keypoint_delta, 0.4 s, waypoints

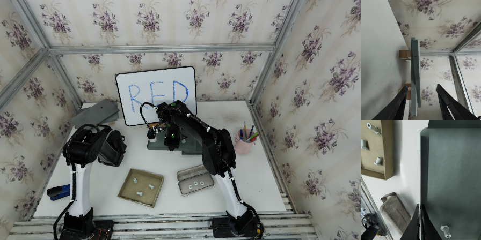R -42 751 466, -11 99 -12, 7 13 99, 2. L -431 782 600, -75 1 66, 0 -100 2, 50. Camera 863, 0 76 65, 100 0 0

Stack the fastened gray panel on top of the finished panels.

R654506517490502533486497524 L500500500
